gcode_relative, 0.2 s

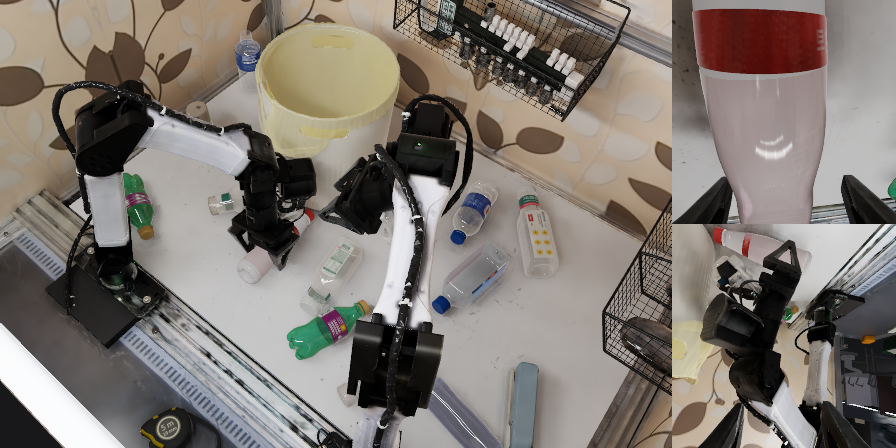R 233 -43 321, -15 72 -68, -96 -26 -6, 50. L 204 107 49, -19 -13 -97, 8 -99 12, 73. Camera -203 -398 1065, 45 36 -82, 63 -77 0

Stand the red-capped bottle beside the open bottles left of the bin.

T1 G91 G1 X0.0 Y0.0 Z0.0 A0.0 B0.0 C0.0 S50.0
T2 G91 G1 X-0.3 Y0.3 Z-0.5 A-0.2 B-0.1 C0.0 S73.0
